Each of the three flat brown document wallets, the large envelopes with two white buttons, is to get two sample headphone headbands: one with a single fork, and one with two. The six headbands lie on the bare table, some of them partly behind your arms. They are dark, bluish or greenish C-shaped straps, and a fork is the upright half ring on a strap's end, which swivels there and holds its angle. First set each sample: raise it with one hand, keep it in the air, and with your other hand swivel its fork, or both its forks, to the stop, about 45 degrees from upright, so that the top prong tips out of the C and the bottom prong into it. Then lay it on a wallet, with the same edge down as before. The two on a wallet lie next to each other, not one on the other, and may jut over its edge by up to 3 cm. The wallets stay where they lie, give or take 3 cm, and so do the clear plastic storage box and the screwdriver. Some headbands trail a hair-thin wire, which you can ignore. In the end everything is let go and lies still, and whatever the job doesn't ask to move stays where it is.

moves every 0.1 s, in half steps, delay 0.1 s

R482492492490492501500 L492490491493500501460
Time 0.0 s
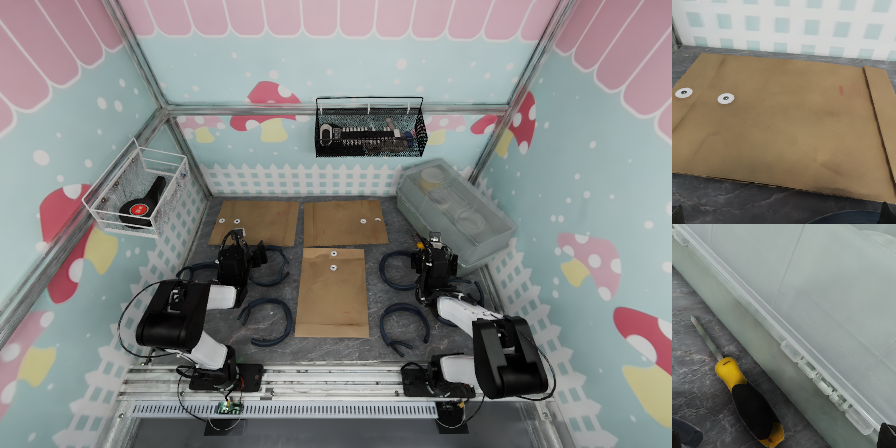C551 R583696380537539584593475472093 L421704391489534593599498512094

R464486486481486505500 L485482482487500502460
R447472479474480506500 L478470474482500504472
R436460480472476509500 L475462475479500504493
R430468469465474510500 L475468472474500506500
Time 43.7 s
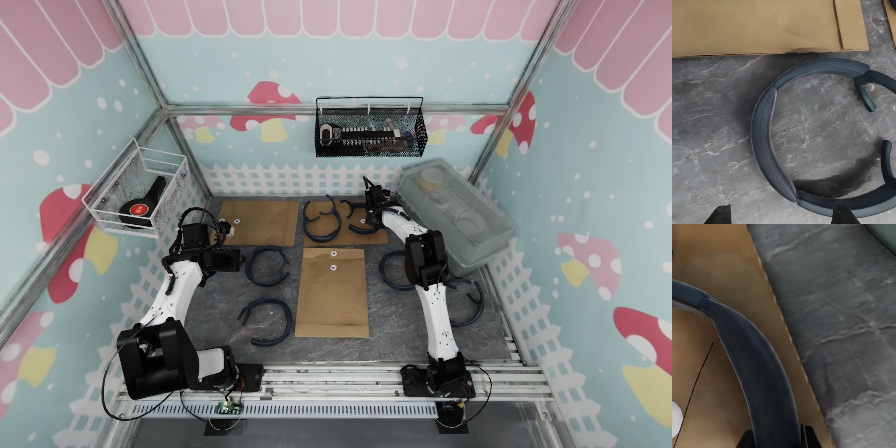C551 R545720432517584552595499470019 L418695370521581555598484487048

R499504497 L502492504505504498500
R499504497
R499504497
R499504497
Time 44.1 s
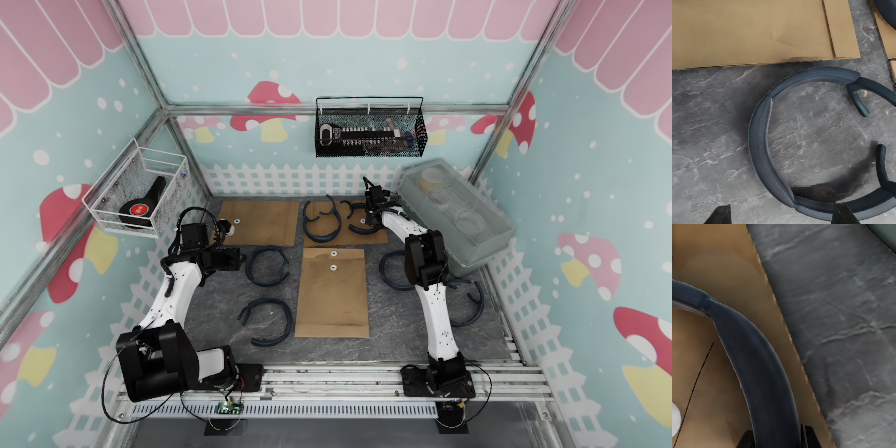C551 R545721432517583552595500470019 L419694371522579557597484485048

R499504497
R501504498
R501504498
R499504497
R499504497
R499504497
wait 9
R501502498498500499522
R501502498500500500522
R501502498500500500519
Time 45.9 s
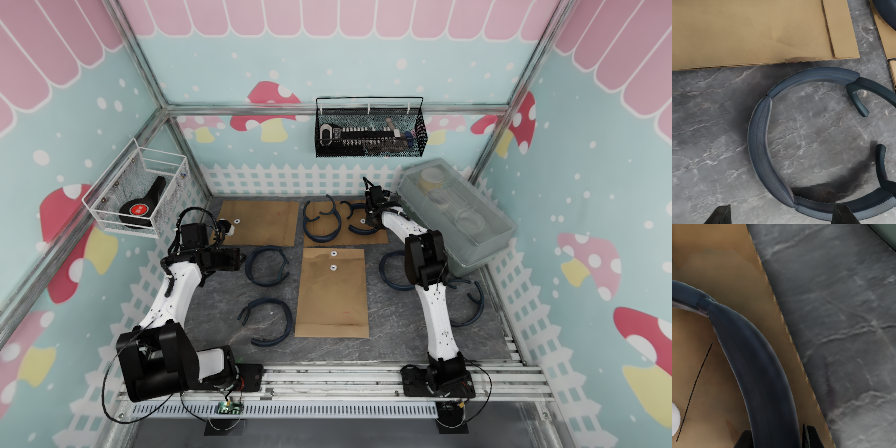C551 R545721432517584552595499470030 L419694371523579557597483484048

R501494503
R501486507
R501486507
R495464504506500501500 L500520509
R491444504511500501500 L496540519500496500500
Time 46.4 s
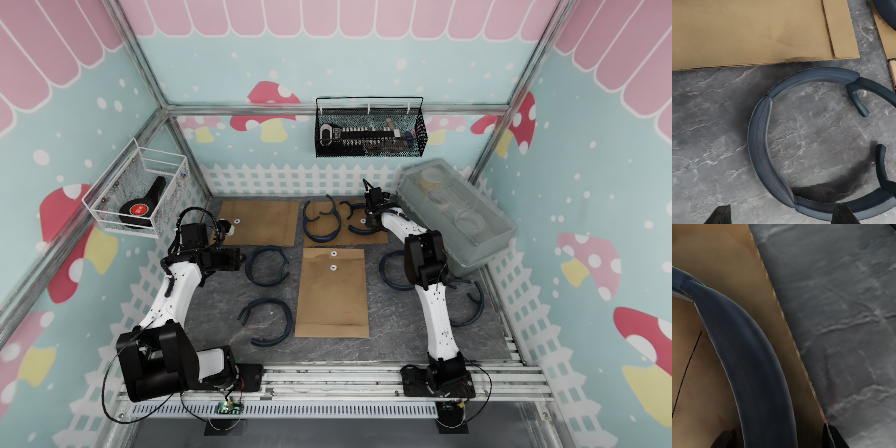C551 R545723431517585550596499471040 L419694371523579557597483484048

R490416494511502501500 L497562530
R495388485512502502500 L495570541502494501500
R496384486512502502500 L495546541506494501500
R486370480511502501500 L490542545510494503500
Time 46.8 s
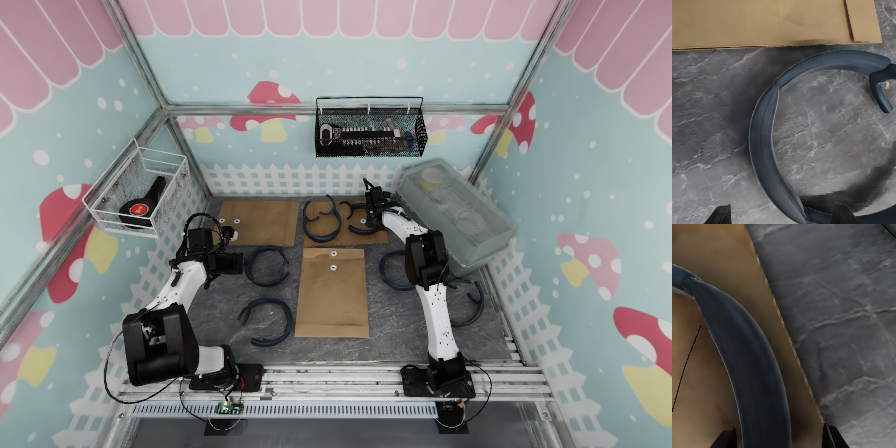C551 R545719430517585550595499470040 L418705373523581553597481487048

R477380476507502499500 L492540546511496504500
R473392471 L493548544510496503500
R482412476 L496534532507496504500
R486414476505504498500 L498522531510498503500
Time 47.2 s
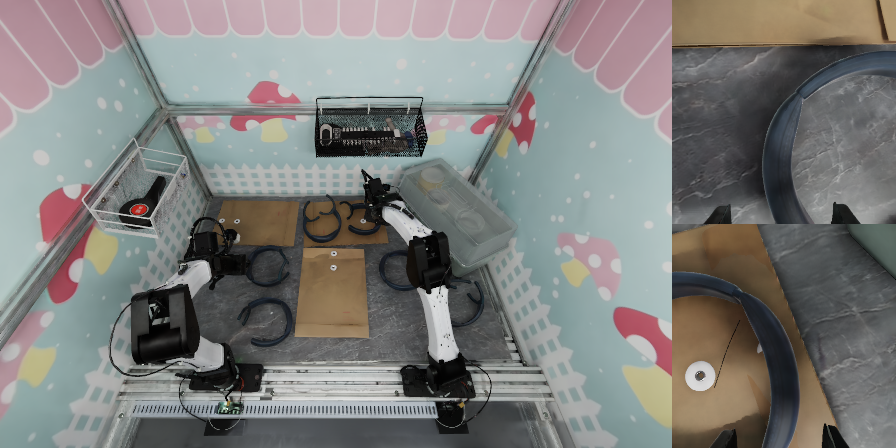C551 R542709427516585551596500471040 L417715377522581554598482488048

R490416481507504499500 L502514533510498503500
R489414482507504499500 L504520530508498502500
R485418482508502498500 L506524522
R487420483510502499500 L505518519
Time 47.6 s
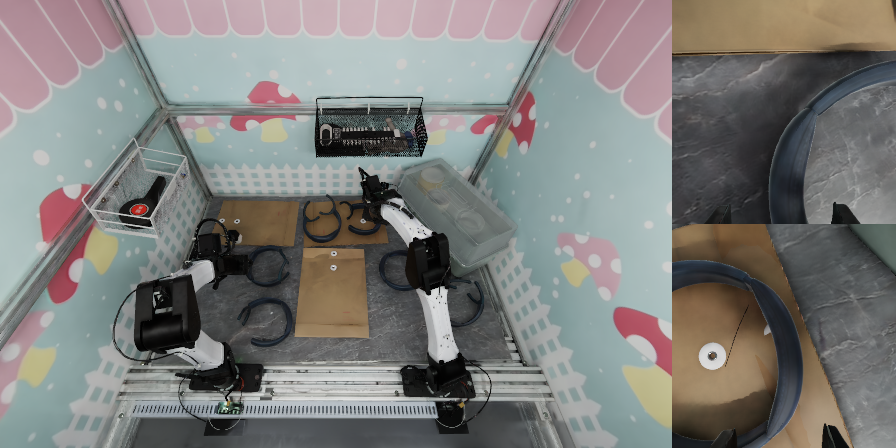C551 R540704425516586549596499471040 L417719380521580556598482488048

R490426485510504499500 L505512519
R492426486510504499500 L505510519
R493424489512504500500 L505512516
R492424491512504500500 L504516514
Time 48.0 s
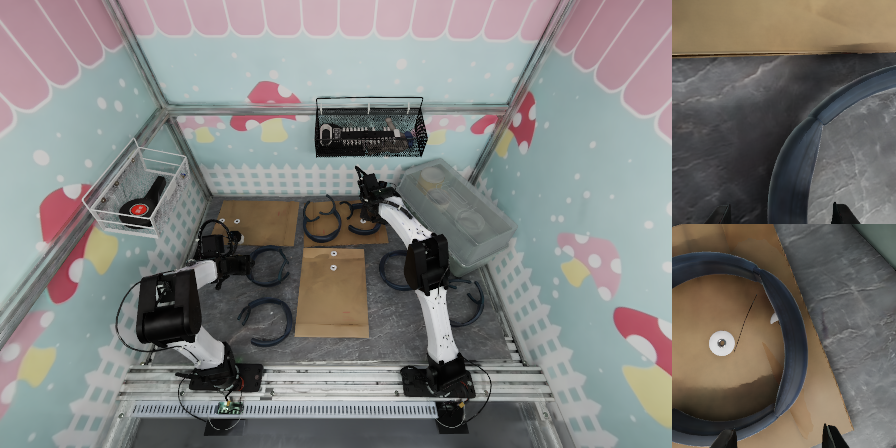C551 R538702423516586548596498471040 L418721382521579557598483488048

R494432490510504499500 L503512511
R497434494512504500500 L504506509
R500442496512502500500 L502500508
R502448497510502499500 L502498508
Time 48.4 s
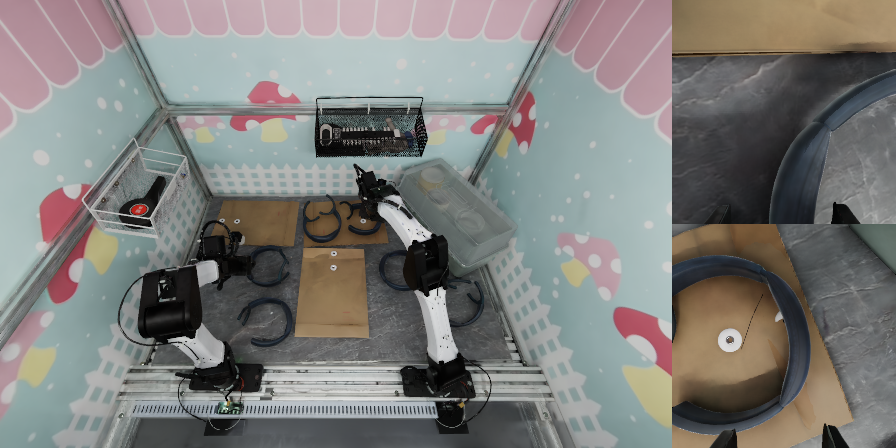C551 R537699422516586548596498471040 L418723383521579557598483488048

R502448497510502499500 L503500506
R502448497510502499500 L502500505
R500448500512502500500 L502500504
R497456501511502501500
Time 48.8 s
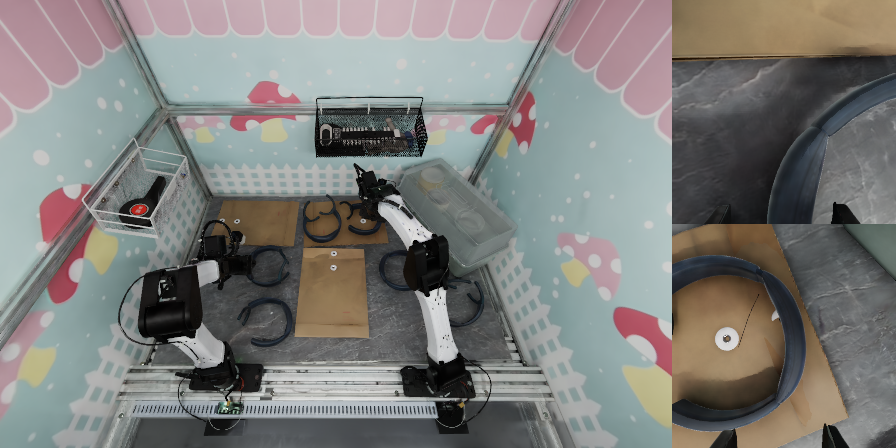C551 R537697421517586549595497470040 L418723384521579558598483488048

R499474502506502501500
R499496502
R502512501
R500518500
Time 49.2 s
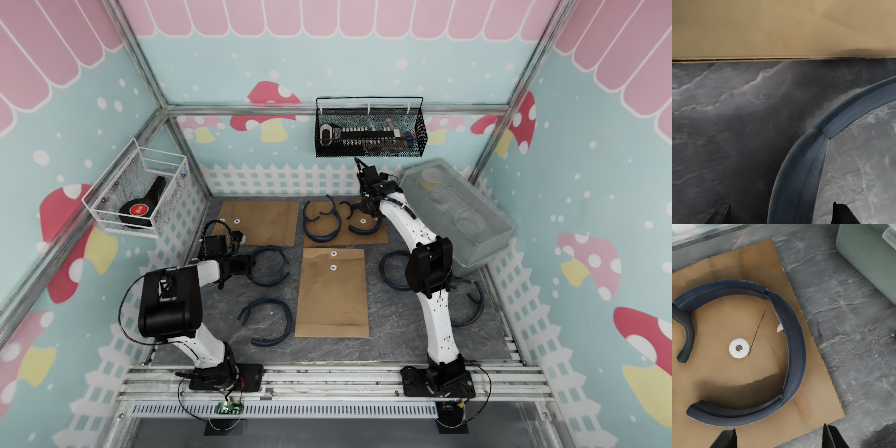C551 R537690422517583553595500469040 L418723384520579558598483489048

R500518500
R500518500
R500518500
R499516502
R499516502
R499516502
R499514502
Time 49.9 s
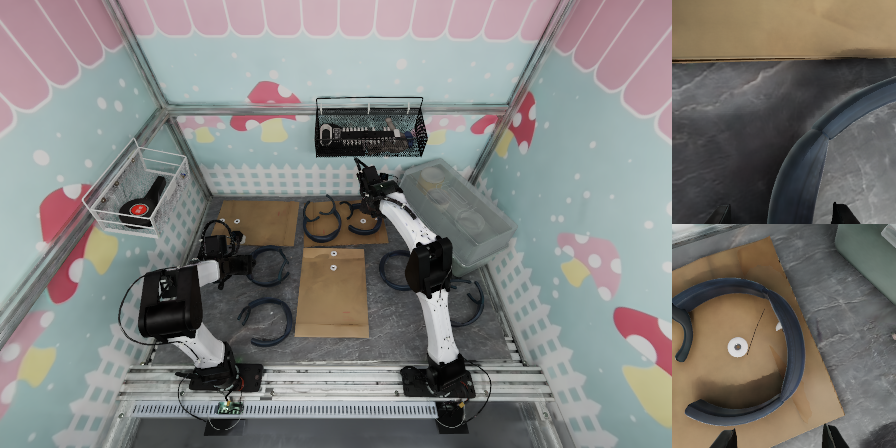C551 R537691422517583552595500469040 L418723384520579558598483489048

R500508500
hold
hold
hold
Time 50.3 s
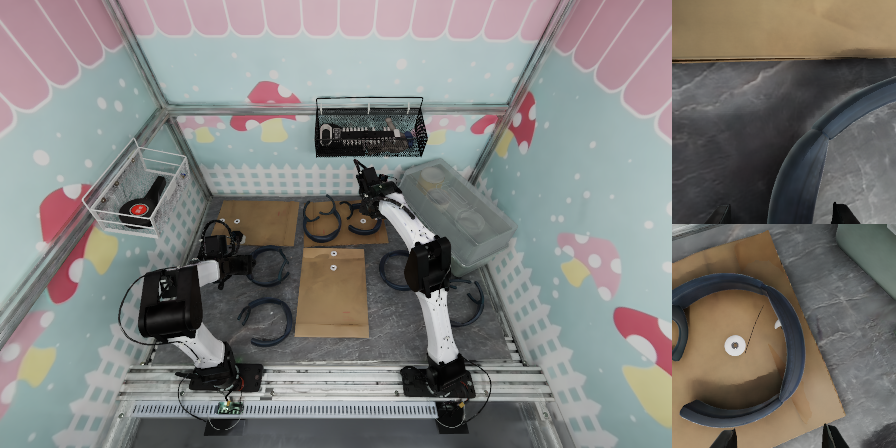C551 R537692422518584551595499469040 L418723384520579558598483489048

L500500500500500500460
L500500500500500500460
L500500500500500500472
L494502499498500503481
